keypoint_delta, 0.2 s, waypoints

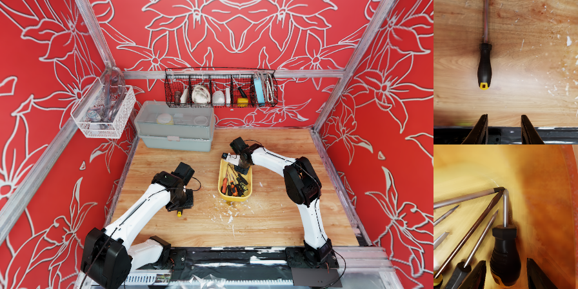R 131 857 571, -3 93 37, 39 -33 86, 41. L -142 779 323, 6 99 11, 99 -7 10, 35. Camera 892, 0 76 65, 100 0 0

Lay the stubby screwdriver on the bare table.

R502511501502502492506501500 L500500500495501499504500500
